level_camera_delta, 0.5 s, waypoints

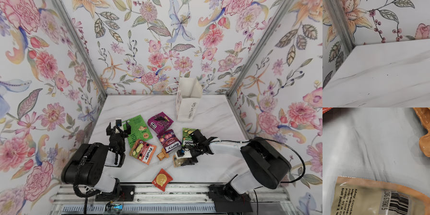R 121 783 230, -67 71 -19, -26 2 97, 59. L -276 667 420, -28 7 96, 94 23 25, 94. Camera 799, 0 77 64, 100 0 0

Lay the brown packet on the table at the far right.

R502504500501501499497
